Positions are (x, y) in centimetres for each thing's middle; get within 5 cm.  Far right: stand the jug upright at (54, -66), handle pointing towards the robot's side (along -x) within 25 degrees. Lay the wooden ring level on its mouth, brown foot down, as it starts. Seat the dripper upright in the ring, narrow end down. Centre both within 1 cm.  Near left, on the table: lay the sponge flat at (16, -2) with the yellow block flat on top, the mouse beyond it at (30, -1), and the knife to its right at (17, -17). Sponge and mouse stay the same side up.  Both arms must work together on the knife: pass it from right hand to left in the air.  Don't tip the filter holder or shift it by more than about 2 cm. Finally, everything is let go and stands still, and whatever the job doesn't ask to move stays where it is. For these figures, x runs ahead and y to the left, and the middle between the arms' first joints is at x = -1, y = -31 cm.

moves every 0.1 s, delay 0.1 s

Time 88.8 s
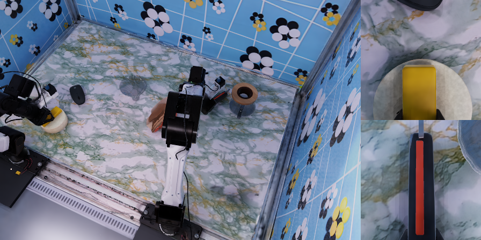C558 R533752423541585534563500423020 L376741403522591535581503441029

R500499500500500500492
R500499500500500500492
hold
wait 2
L500500500500500500523
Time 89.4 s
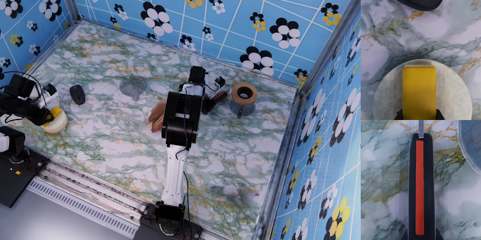C558 R533751423541585534563500423020 L376741403522591535581503441029

L500500500500500500523
L500500500500500500515
hold
hold
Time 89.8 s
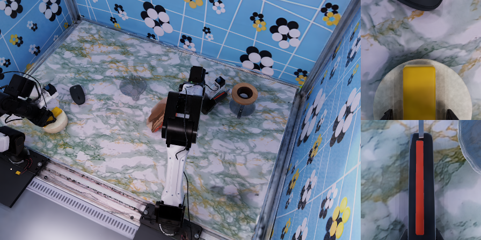C558 R533751423541585534563500423020 L376741403522591535581503441051

hold
R500484500501500499490 L500493498
R500469501503500499490 L499487497
R500467501503500499490 L499486498
R497454501506499500490 L502481500500500499500
R494444501509497501490 L505481498498499499500
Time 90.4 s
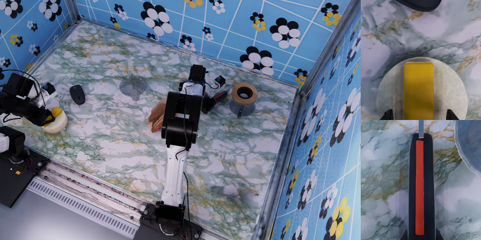C558 R532748422540585532563499423020 L376738403522591535581503441051

R493443501510496501490 L507481498
R488443499511493503490 L514483499495497498500
R483447496510491505490 L519486501492495498500
R479452492509489507490 L523486503492493497500
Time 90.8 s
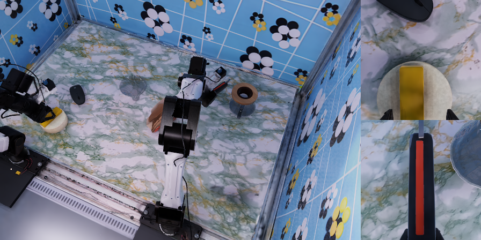C558 R530735423537583541566507425020 L379733402524592532580500440051

R476456488508488508490 L526485504492492496500
R474458487507487508490 L527484505493490495500
R473459487507487509490 L529483506493490495500
R470460486507487509490 L530484506492490494500
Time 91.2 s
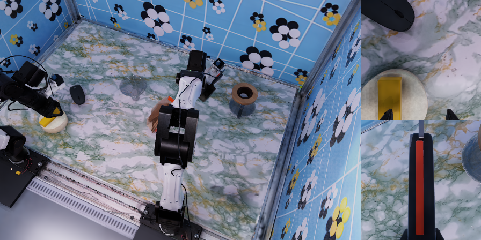C558 R525721422526582551572519433020 L388729403525594524582492444051

R467461486508486510490 L530484506491490494500
R465462486508486510490 L531484506491490494500
R461465485508485511490 L533483504491491493500
R458469484508485512490 L534484502490492493500
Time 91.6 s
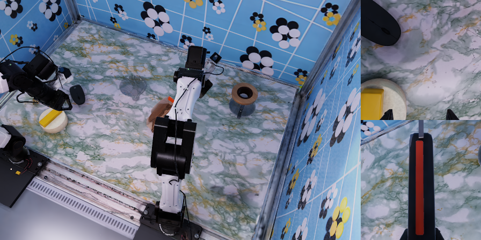C558 R517709419513579560576531443020 L397725406527594519586485452051

R455472484508485512490 L533485501490492493500
R450478483508484512490 L533485500490492493500
R447483484508485512490 L533485500490493493500
R446486483508485513490 L533485500490493492500
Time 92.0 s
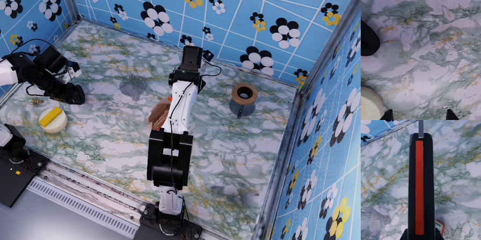C558 R506702414497576565579542454020 L407720408531594514588477459051

R447490486508486514490 L533485500489493492505
R448493488509487514490 L533485499489493492505
R448495490509488514490 L533485499490494493500
R460493494509491511490 L524489498492495494500
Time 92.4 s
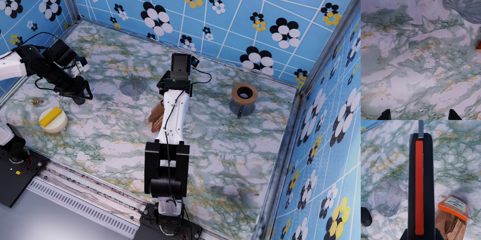C558 R492703409480574564578551465020 L417716410537593509589468467056

R461494495509491511490 L524489498492495494500
R461497495510491512490 L525489498491495494500
R454502492510489514490 L532486500491495493500
R462498494509491512490 L526489499492497494500
